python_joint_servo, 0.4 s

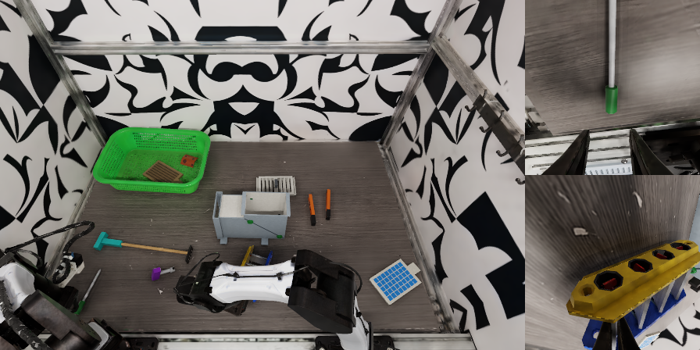R joints 76 113 80 -70 28 11, 148 -24 55, 39 -31 -87, 83 -30 48, 4. L joints 55 68 41 -61 0 65, 98 442 60, 0 1 -100, -17 -99 -1, 36. Camera -108 -57 884, 62 -1 -79, -1 -100 1
right.servo_j([1.329, 1.974, 1.389, -1.218, 0.482, 0.199])
right.gripper.move(0.004)
left.servo_j([0.961, 1.191, 0.718, -1.063, -0.008, 1.139])
left.gripper.move(0.036)

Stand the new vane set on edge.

right.servo_j([1.327, 1.994, 1.367, -1.186, 0.476, 0.195])
right.gripper.move(0.000)
left.servo_j([0.952, 1.223, 0.657, -0.972, -0.002, 1.132])
